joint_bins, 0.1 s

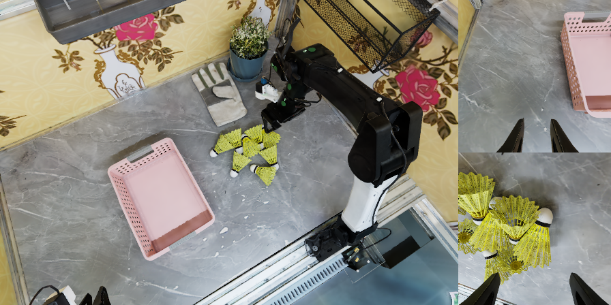R joints -4 118 100 -78 -13 -15, 372 -295 98, -8 22 -97, 16 -96 -23, 73. L joints 1 24 35 -54 0 0, 185 302 173, 75 -1 -67, -1 -100 0, 29. Camera 155 -3 754, 29 -17 -94, -48 -88 1

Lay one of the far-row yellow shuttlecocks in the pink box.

128 128 129 128 128 128 200 128 127 127 128 128 128 82
